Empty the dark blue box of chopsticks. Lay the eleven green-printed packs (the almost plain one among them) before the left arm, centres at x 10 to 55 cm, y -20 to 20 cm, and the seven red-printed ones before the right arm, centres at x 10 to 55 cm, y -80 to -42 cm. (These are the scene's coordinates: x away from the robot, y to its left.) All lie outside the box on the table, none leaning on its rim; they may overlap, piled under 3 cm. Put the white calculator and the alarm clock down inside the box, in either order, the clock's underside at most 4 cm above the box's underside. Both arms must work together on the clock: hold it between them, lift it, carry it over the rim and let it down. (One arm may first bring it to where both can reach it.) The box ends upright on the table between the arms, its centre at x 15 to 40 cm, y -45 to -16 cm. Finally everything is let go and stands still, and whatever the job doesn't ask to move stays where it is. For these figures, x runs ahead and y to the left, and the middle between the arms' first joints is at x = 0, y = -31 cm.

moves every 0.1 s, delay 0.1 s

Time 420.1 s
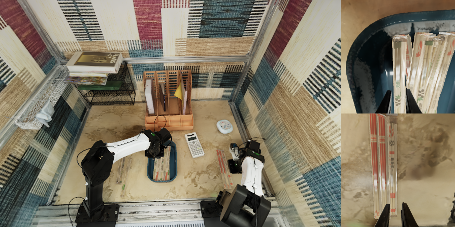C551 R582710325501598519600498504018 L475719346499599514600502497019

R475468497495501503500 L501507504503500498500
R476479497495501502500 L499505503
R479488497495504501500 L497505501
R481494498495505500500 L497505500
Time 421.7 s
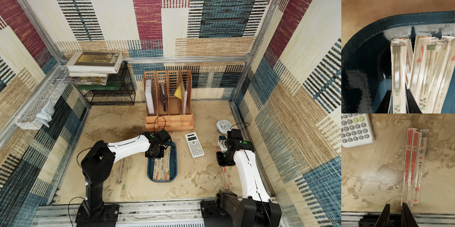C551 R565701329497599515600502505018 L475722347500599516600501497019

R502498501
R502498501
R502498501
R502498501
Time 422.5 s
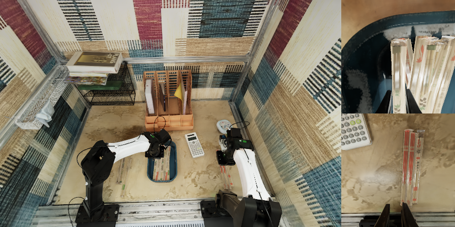C551 R565701329500599514600500503018 L475722347500599516600501497019

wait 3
L499500501
L498501503
L498504503
L499506502
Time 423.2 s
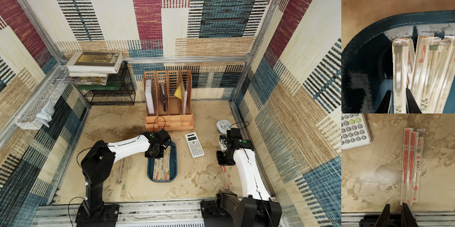C551 R565701329500599514600500503018 L474722347499599516600501497019

L501508501
L502508500
L502506501
L502505500
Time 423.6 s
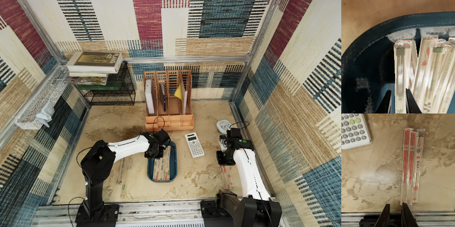C551 R565701329500599514600500503018 L474723348500599517600500497019

L501505500
L501505499
L501505499
L500505499
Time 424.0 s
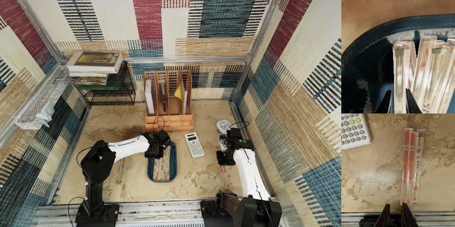C551 R565701329500599514600500503018 L474723348500599517600500497019

L500504499
L500504499
L500504499
L500504499
L500504499
L500504499
L500503499
L500502499
hold
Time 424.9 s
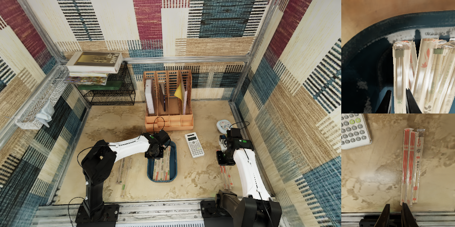C551 R565701329500599514600500503018 L474724348500599517600501497019

hold
hold
R488501502500500500540 L500500500500500500481
R477501504500500500540 L500500500500500500481
R472501505500501501532 L501485500500500500492
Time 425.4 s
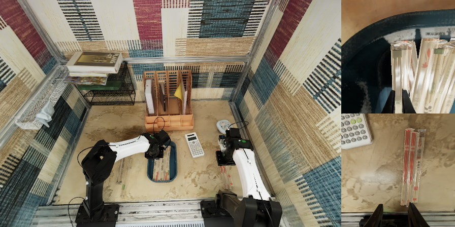C551 R563701329500599514600500505047 L474724348500599517600501497009

R476501506500504501512 L501470500500500500492
R480500507501506500506 L501455501500500499492
R488499506501506500500 L502459502
R487499506501506500500 L497454500
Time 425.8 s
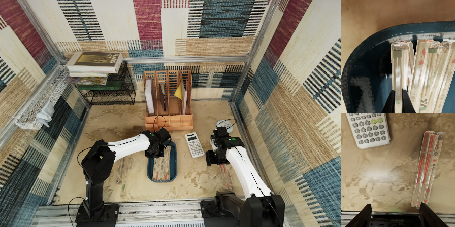C551 R554701330498599512600501508069 L475720348499599516600501497009

R485499507501505499500 L493449497
R480500507501504499500 L493444498
R476501508501504500500 L484448499502500498492
R473501509502505500500 L474457498
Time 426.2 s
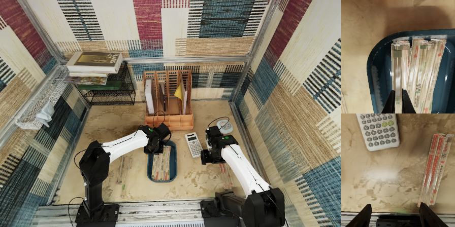C551 R548701331499599511600500507069 L474710348499599516600502496009

R470500511502505500500 L464469496
R468500512502506500500 L461476495
R469500512502507500500 L460483493
R469500511502507500500 L462486493
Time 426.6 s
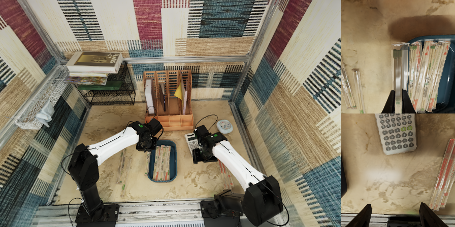C551 R536702333499599510600500508069 L462702349498599516600502498009

R469500511501506500500 L464489495500501498492
R468500511501506500500 L465491496501500497492
R468501511501506500500 L466494497502500497492
R468502510501506499500 L468496498502500496492
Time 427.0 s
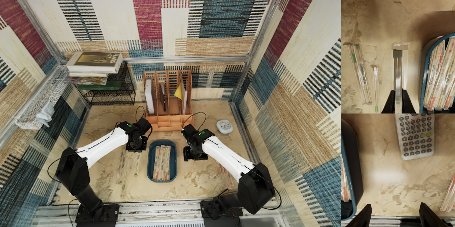C551 R526702335499600510600500507069 L451702347497599514600503499009

R469502510501505499500 L470497499503500496492
R469501510502505499500 L471497501504500496492
R469501509502505500500 L472500501504500496492
R469501509501505500500 L472501502504500496492
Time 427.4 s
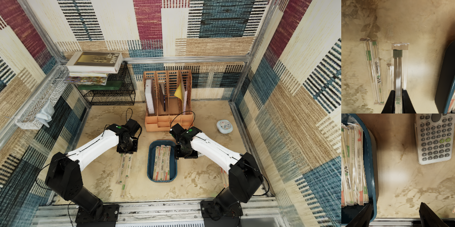C551 R515702337500600509600500506069 L439705346496599512600504502009

R469502510501505499500 L474505503504500496492
R469503510500504499500 L475507503505500496492
R470503507500504498500 L478511503505501496492
R471503506499504498500 L479512504505501497492
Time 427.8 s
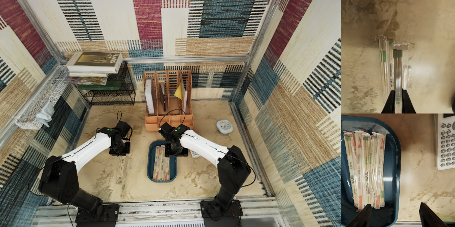C551 R501702341499599510600501504069 L427711345496599511600503505009

R472503505499504498500 L482515506506502497492
R473504505499503497500 L484517507506502497492
R476504504499503497500 L487517508506502496492
R479504503499503497500 L490514509506502496492
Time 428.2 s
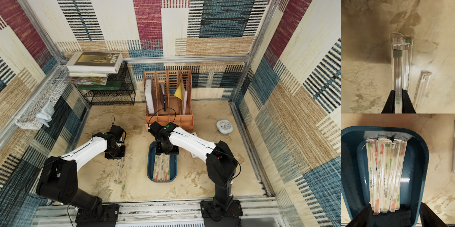C551 R491702343498599510600502504069 L420718344496599511600503505009

R485504502499503497500 L494512510506502497492
R494504501499503496500 L498507509505502497492
R501504499499503496500 L499507507504502498492
R505504499499502496500 L498506506504501498492
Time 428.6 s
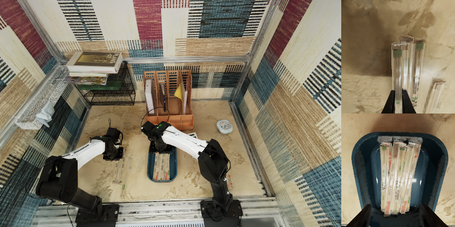C551 R484703344497599510600502503069 L417722345497599513600502504009

R506504499499502496500 L497507504503501498492
R505504500499502497500 L497507503502501498492
R504504500500502497500 L497507504502501498492
R504504500 L498507504502500498492
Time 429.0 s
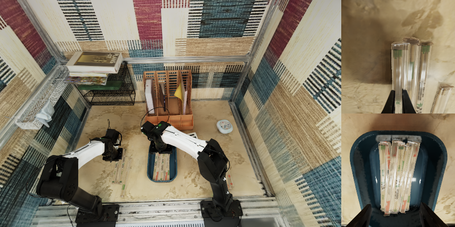C551 R485703344499600509600501501069 L416725345497599514600502504009

R503502500 L498506504502500498492
R502502499 L499504503502500498492
R501502499 L501501504502500498492
R501502499 L502499503502500498492
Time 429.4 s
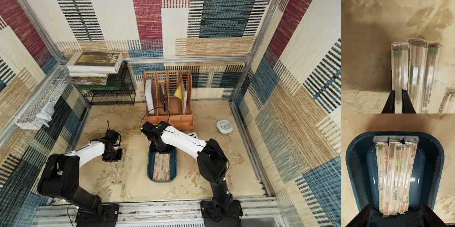C551 R485703344501600510600499500069 L414727345497599515600502504009

L502499503
L502498502
L502499502
L501499501
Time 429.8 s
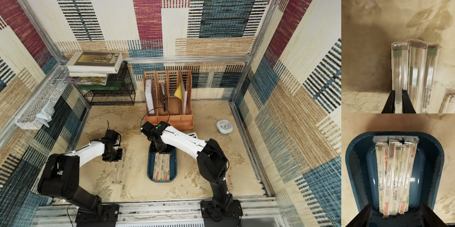C551 R485703344501600510600499500069 L415728345498599515600501504009

L501498501
L500498501
L500498501
L500498501
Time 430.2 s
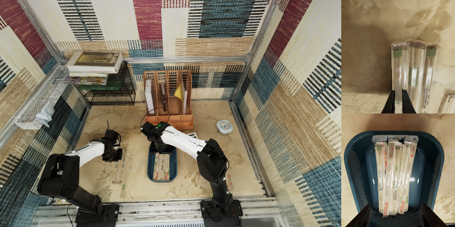C551 R485703344501600510600499500069 L415728345499599515600500504009

hold
hold
hold
hold
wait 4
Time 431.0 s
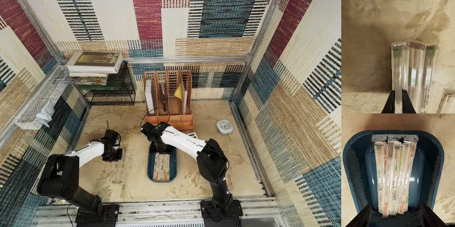C551 R486704344501600509600499500069 L415727346499599516600500504009

hold
hold
R495502488501501500460 L500500500500500500514
R491504477502503500460 L500500500500500500510
R487504468503505500468 L500500500500500500508
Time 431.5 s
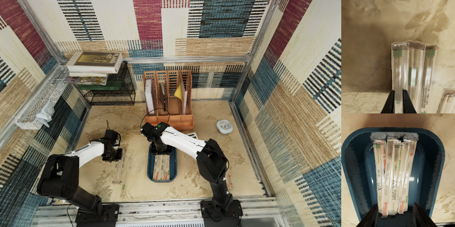C551 R485706340504600508600496501030 L415727346499599516600500504019

R484499468505507503488
R485493475507509505494 L500485500
R487490480507510505500 L500470500
R488490486507510505500 L500460501
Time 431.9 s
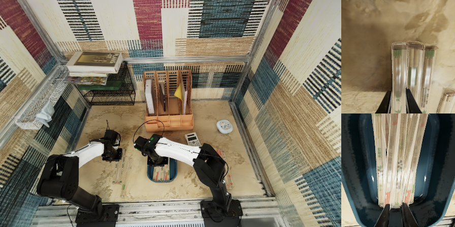C551 R482709329506599509600494499018 L415726346499599516600500504019

R489494487507509505500 L501453502
R491499486506509504500 L502454499
R492499486506508504500 L502459494497500500500
R492507492505507505500 L510463488495501500500
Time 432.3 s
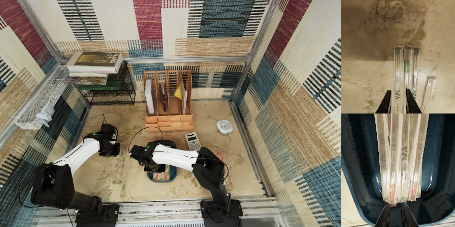C551 R479712321507599512600494493018 L415710348500598520600499504019

R493516497505505505500 L518465484495501500500
R495524503504504505500 L526473483495500500500
R493526506504503505500 L527482483495499501500
R491518507504503505500 L517490486496497501500
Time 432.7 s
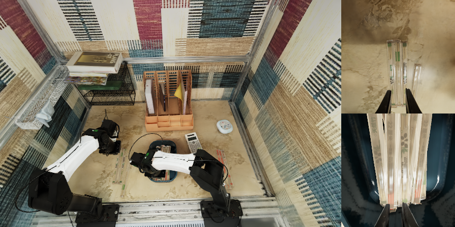C551 R480718319507599513599494490018 L421702345501598518600499500019

R491509507503502504500 L514495489496496502500
R492503506503502503500 L514495492498496502500
R495501505502502502500 L515494494499497502500
R497501504 L512495497
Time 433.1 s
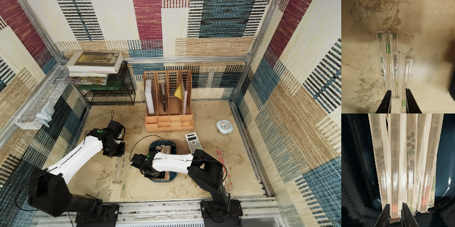C551 R478722320504599515599498489018 L427701341501599514600499501019

R498501504 L508495499500497501500
R499501503 L507495499500497502500
R499501503 L508495499
R499500502 L509495499
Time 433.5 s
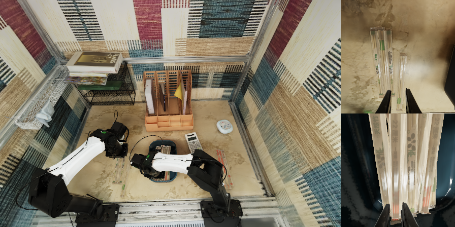C551 R478722320504599515599498488018 L431701339501599514600499501019

L508496500
L508496500
R499499501 L507496500
L504497501
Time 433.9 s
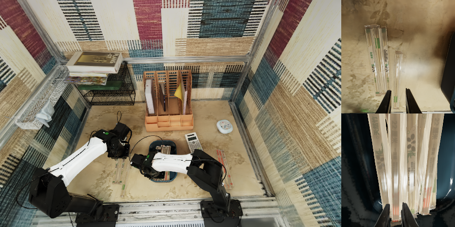C551 R478722320504599516599498488018 L434701338501599514600498501019

L501497502
L500497503
L500497503
L500497503
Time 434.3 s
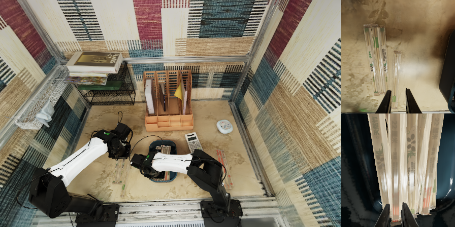C551 R478722320504599516599498488018 L434701337501599514600498502019

L500497503
L500498502
hold
L499502500
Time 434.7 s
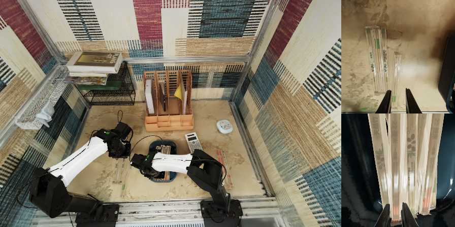C551 R478722320504599516599498488018 L434700338500599515600500503019

L499502500
hold
hold
hold
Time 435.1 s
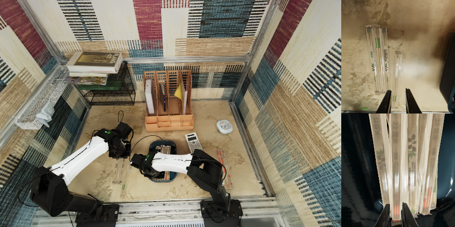C551 R478722320504599516599498488018 L434700338499599514600501503019

R500503500
R500506501
R500507501
R501509500
R502510500
R504511499
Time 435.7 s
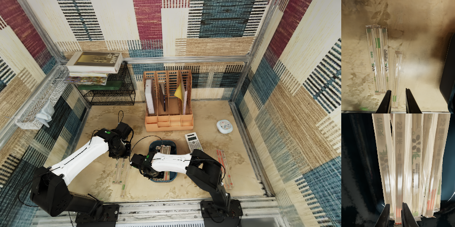C551 R476723321503599516599499488018 L434700338499599514600501503019

R505510499
R506508498
R507507498
R507506498
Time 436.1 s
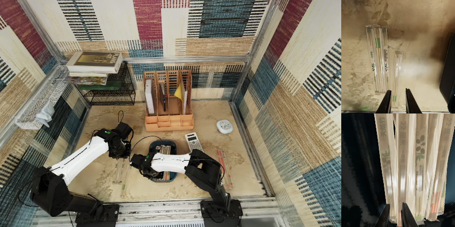C551 R476724321502599516599500488018 L434700338499599514600501503019

R507506498
R507506498
R506505498
R504503498
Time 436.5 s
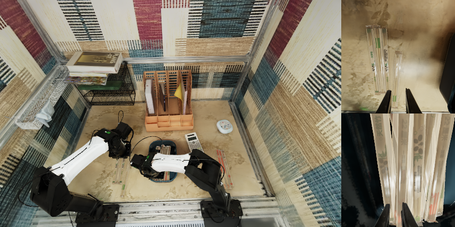C551 R477725321503599516599499488018 L434700338499599514600501503019

R502502498
hold
hold
hold
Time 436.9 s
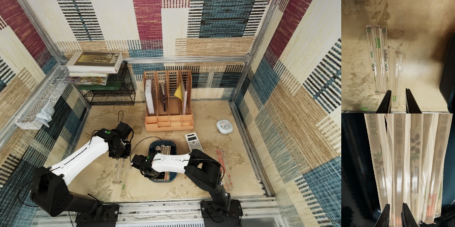C551 R478725321504599516599498488018 L434700338499599514600501503019

hold
R500500500500499500481
R500500500500499500481
R500500500500500500492
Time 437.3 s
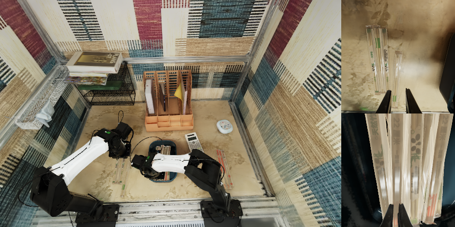C551 R478725321504599516599498488008 L434700338499599514600501503019

R500500499500500500492
R500500500500500500492
R500485500
R501470500
R499455500
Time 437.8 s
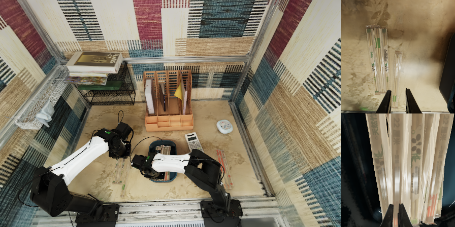C551 R478725321504599516599498488008 L434700338499599514600501503019

R497457501
R501450501501500503492
R506446500
R508442499
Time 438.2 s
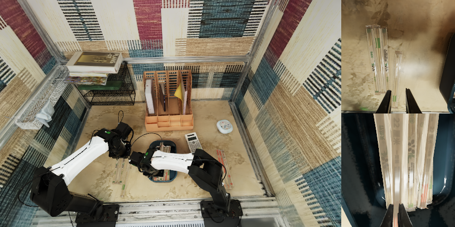C551 R477717321505599515599497489008 L434700338499599514600501503019

R516448498
R527459497
R537470496 L512500500499501499540
R542477496 L523501501499501499540
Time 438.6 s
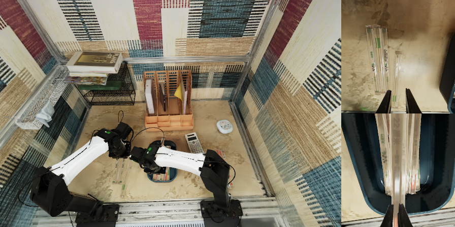C551 R481705321503599516599499489008 L434700338499599514600500503027

R541482495 L532502502499500499533
R539484495 L534504501498499500512
R538487495 L533504502498497500507
R537490496501498502492 L532503503498497500500
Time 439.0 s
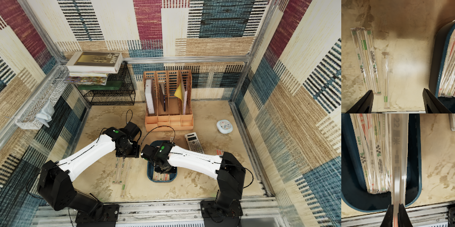C551 R496702320505599516599497488008 L446700339501599513600499499069

R536493496501497502492 L531504502499497501500
R535495497501496503492 L530504501498497501500
R533496498501496503492 L530505500498497502500
R532496498501496504492 L529505500498497502500
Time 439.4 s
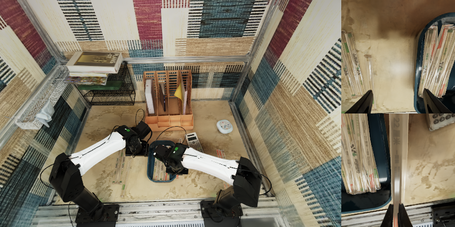C551 R508702319507599515599495489008 L456700341502599513600498499069

R530496498501496504492 L529505500498497503500
R530497498501496504492 L527505499498497503500
R531498498502496504492 L527505500498497503500
R531498498502496504492 L526506499498497503500
